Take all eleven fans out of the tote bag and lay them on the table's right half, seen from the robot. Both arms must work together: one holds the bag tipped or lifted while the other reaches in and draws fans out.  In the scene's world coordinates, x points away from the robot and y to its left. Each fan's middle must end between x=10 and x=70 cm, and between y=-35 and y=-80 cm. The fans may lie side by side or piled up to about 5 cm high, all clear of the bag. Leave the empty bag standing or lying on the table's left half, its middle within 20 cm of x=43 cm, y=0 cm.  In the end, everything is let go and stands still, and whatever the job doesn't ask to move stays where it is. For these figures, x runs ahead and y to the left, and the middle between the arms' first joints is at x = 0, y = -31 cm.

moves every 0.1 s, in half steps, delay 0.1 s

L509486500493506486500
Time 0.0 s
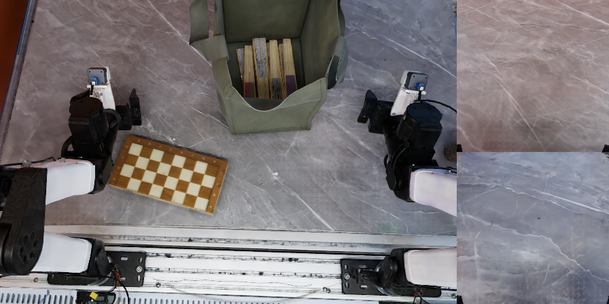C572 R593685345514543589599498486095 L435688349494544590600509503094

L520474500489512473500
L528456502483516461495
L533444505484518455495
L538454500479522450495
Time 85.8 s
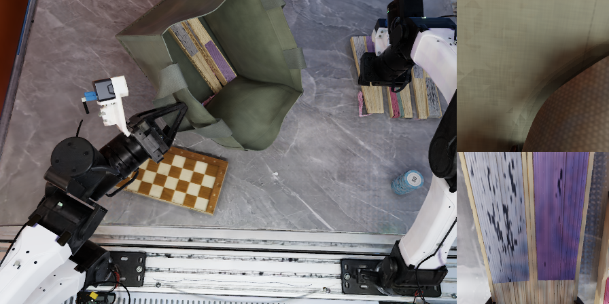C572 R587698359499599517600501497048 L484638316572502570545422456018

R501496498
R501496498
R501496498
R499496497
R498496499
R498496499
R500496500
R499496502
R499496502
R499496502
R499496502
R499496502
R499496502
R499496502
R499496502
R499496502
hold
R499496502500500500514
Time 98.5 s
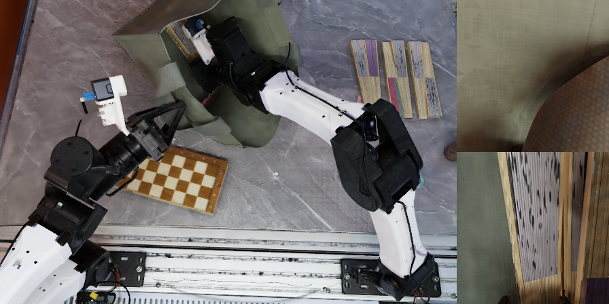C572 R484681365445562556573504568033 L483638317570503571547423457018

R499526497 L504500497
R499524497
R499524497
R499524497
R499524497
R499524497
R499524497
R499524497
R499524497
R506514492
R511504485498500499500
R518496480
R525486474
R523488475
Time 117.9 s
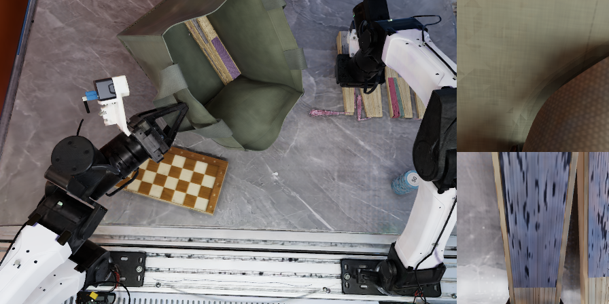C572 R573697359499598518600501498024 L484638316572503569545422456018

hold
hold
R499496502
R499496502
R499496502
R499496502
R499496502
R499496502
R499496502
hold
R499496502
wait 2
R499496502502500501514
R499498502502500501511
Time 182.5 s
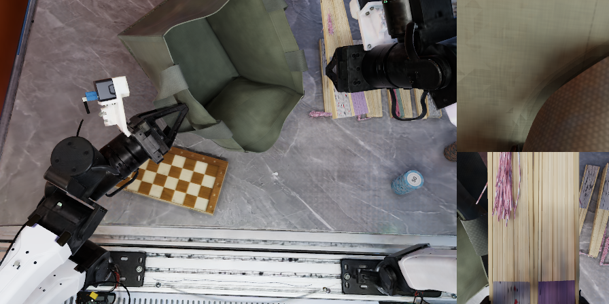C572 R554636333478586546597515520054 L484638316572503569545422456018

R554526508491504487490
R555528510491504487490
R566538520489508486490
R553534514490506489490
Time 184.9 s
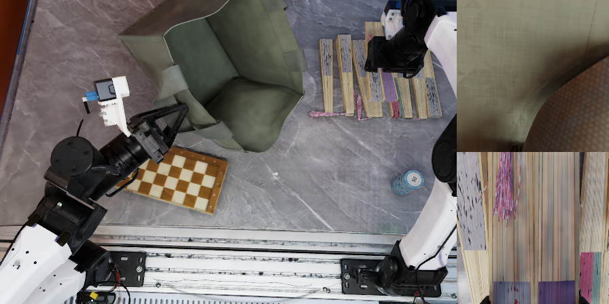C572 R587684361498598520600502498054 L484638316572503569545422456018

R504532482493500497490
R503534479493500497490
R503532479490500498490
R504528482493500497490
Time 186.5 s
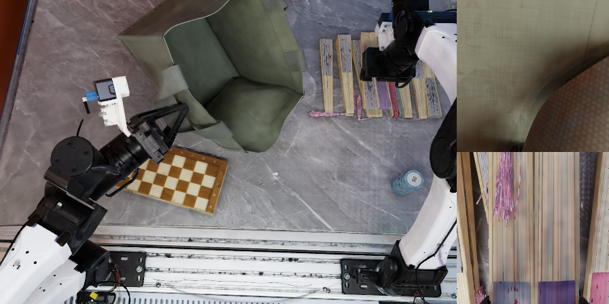C572 R588693360499598518600501498054 L484638316572503569545422456018

R500498491
R500496496
R501494498
R500494500
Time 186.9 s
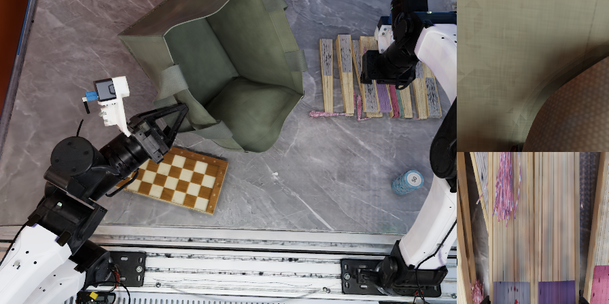C572 R588694358499599516600501498054 L484638316572503569545422456018

R499494502
R499492502
R501492503
R501492503
R499492502
R499492502
R501492503
R501494503
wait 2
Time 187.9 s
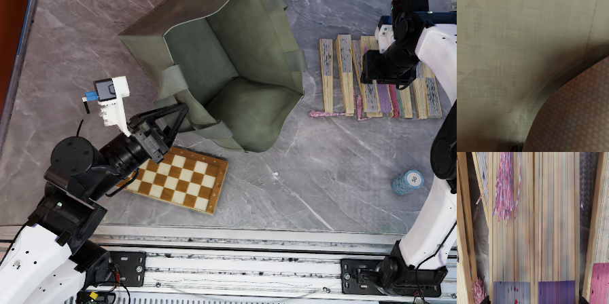C572 R588693358499599517600501498054 L484638316572503569545422456018

hold
hold
R499500502500500500514 L477490520493498492490
R499500502500500500511 L457482539485496484490
R499500502500500500510 L443474550480494477490
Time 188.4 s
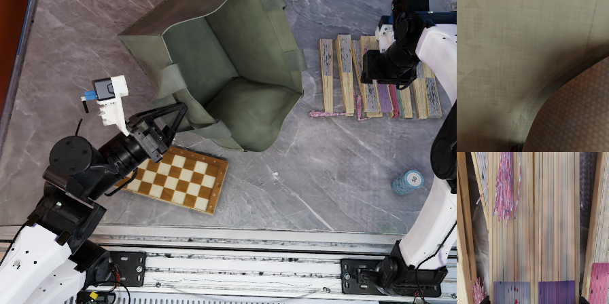C572 R588693358499599517600501498064 L479637320570503571543419460018

R497470496 L446466550479496475490
R493440492 L451466543479500475490
R492412489503500499500 L449470542477502474490
R492424494 L467474528485504480490
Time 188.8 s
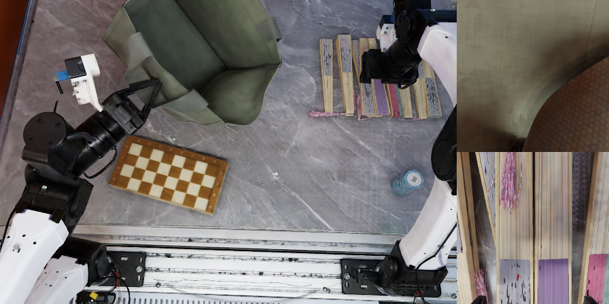C572 R588687358499599517600501498064 L470635328567504574536411472018

R491430476509502500500 L467478528485504480490
R490440460512502499500 L461480530486504478490
R487438447516500499500 L447480541483502474490
R485434447525500499500 L439486544481500471490
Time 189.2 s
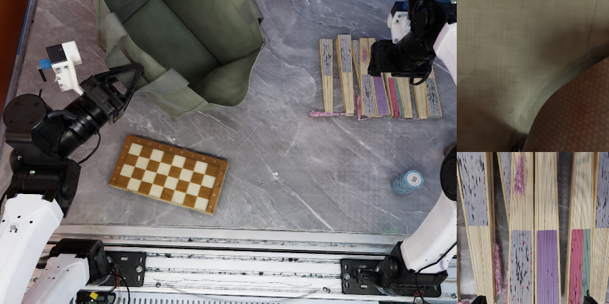C572 R588675352500597524600501498064 L463635334566504575526405482018

R485438451534502498500 L438492546481500471490
R487450458534502498500 L443494542484500473490
R490472484524502500500 L447496537485500475490
R491490509515502501500 L454496531488500479490
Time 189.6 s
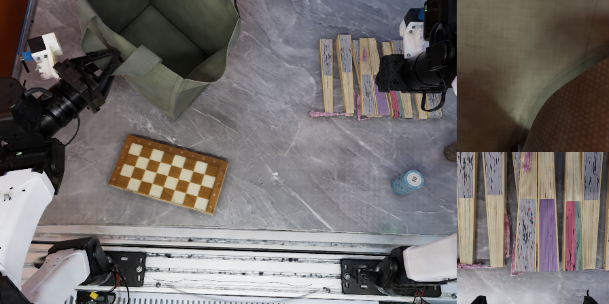C572 R586664342500592540600500499064 L452637341564504576512401495018

R495508520506502501500 L458496529491500482490
R493518514 L464494525493500486490
R495518511 L471492519496500489490
R493518510 L481488513499500493490
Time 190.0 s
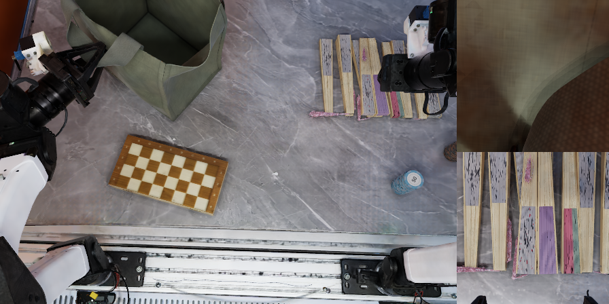C572 R586663344500590543600500499064 L446639346563504577503400503018

R494518508 L487492509
R497516507 L489496508502502496490
R500512504 L489500508
R502506501 L489504508502500496490
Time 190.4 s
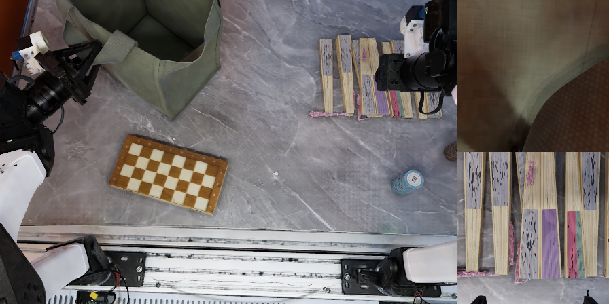C572 R585665345500591542600501498064 L445640347563503577501400503018

L490508506
L491508505500500496490
L492508503
L494506499
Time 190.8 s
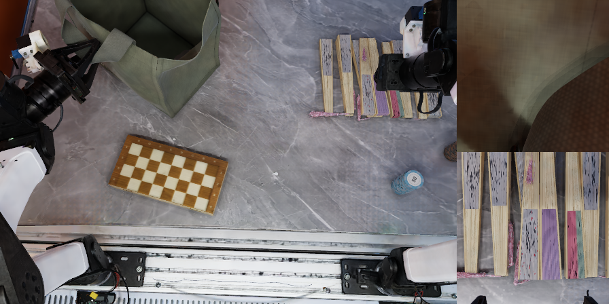C572 R585665345500591542600501498064 L444640348563502578500400502018

L496506498
L497506496
L497508496
L498508499
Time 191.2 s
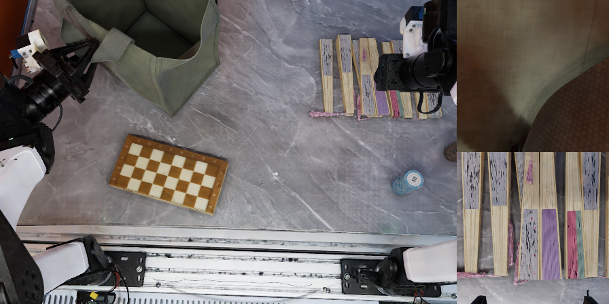C572 R585665345500591542600501498064 L443640348563501578499400502018

L500506500
L500504500
hold
hold
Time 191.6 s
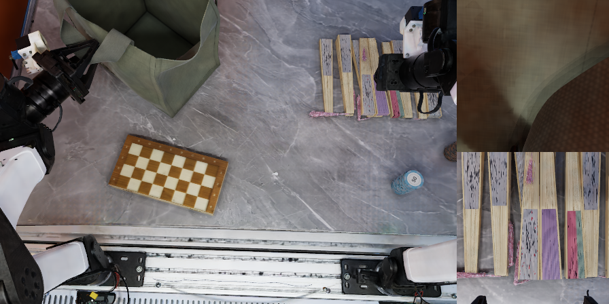C572 R585665345500591542600501498064 L443640348563501578499400502018

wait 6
L500504500498500499530
L500504500498500499530
L500504500498500499524
hold
hold
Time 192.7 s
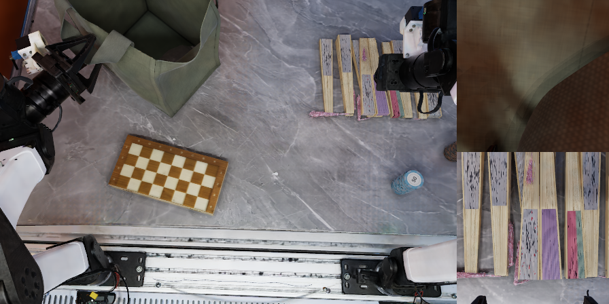C572 R585665345500591542600501498064 L443641348563501577499400503047

hold
L480502477
L464502459
L459498447
L480490457
L491490463501506503500
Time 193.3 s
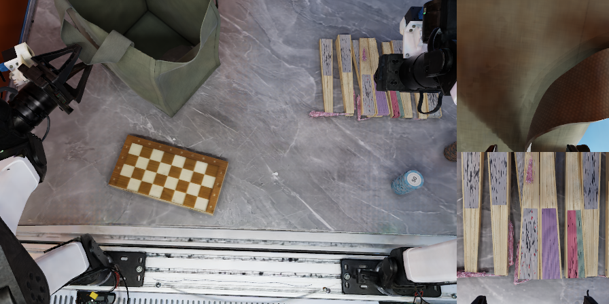C572 R585665345500591542600501498064 L436641342561501579498400502047

L491498467499506502500
L487502467
L490500471
L494500475
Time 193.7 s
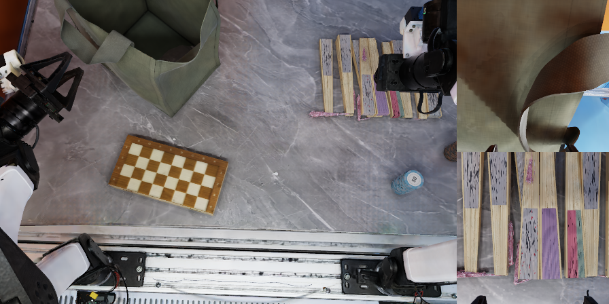C572 R585665345500591542600501498064 L433641338561501579498400503047

L495498478
L497498479
L497498479
L496498480
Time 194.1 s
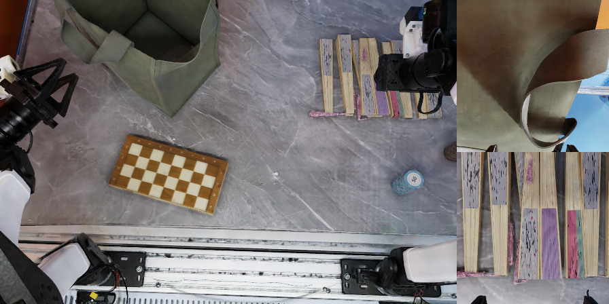C572 R585665345500591542600501498064 L432641335562501579498400503047

L498498486
L501500489
L503500493
L505500494
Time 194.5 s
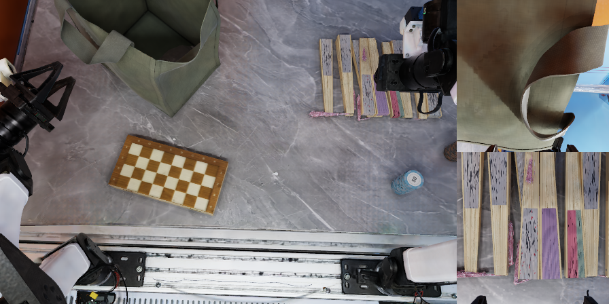C572 R585665345500591542600501498064 L431641334563501578498400503047

L504498495
L504498495
L504498497
hold
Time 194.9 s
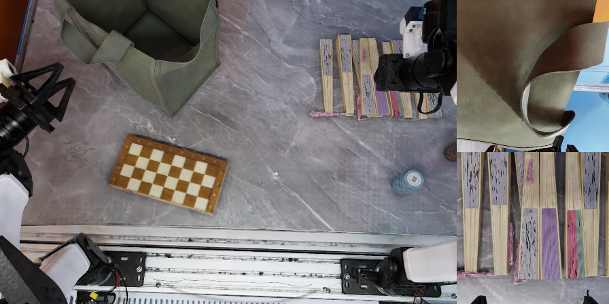C572 R585665345500591542600501498064 L431640333563501578499400502047

hold
hold
hold
hold
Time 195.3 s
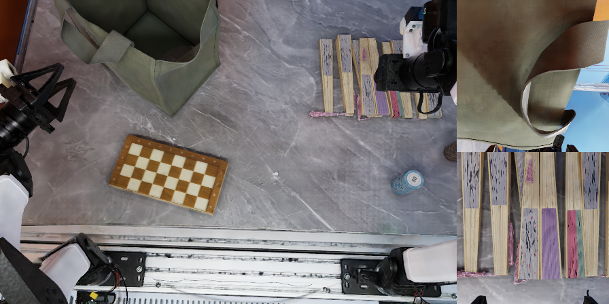C572 R585665345500591542600501498064 L431641333563501578499400503047

hold
hold
hold
hold
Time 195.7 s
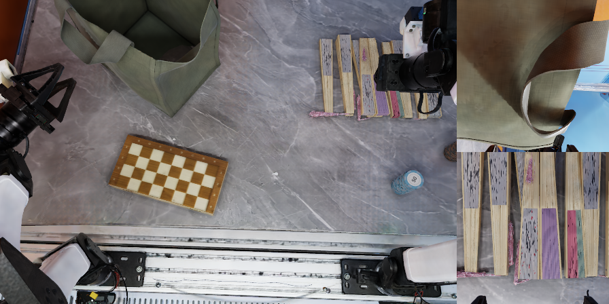C572 R585665345500591542600501498064 L431641333563501578499400503047

hold
hold
hold
hold
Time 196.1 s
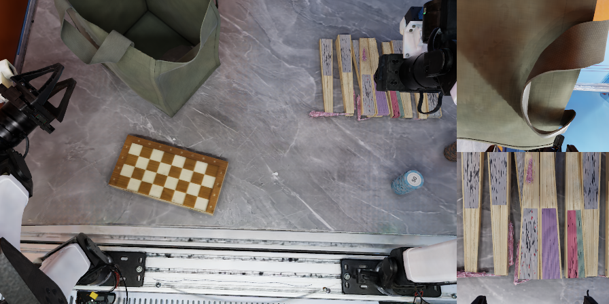C572 R585665345500591542600501498064 L431641333563501578499400503047

hold
hold
hold
hold
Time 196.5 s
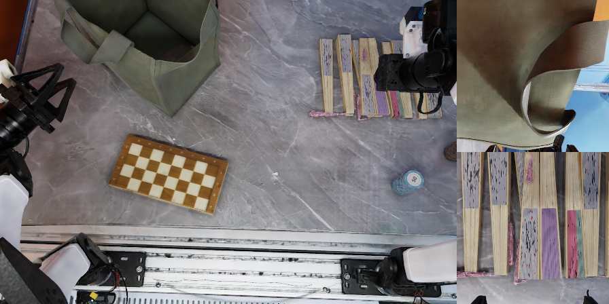C572 R585665345500591542600501498064 L431641333563501578499400503047

done
